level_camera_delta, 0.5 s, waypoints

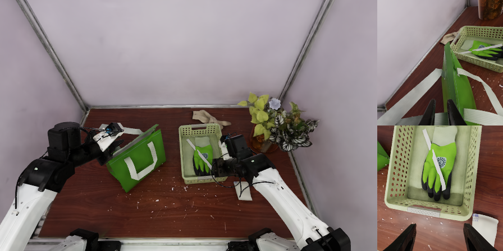R 125 720 375, -24 87 44, 97 17 20, 60. L -245 563 399, 48 49 72, 61 41 -68, 16. Camera 885, -1 77 63, 100 1 0

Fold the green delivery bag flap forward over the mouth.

R501490496500497500501 L489506514463492496505
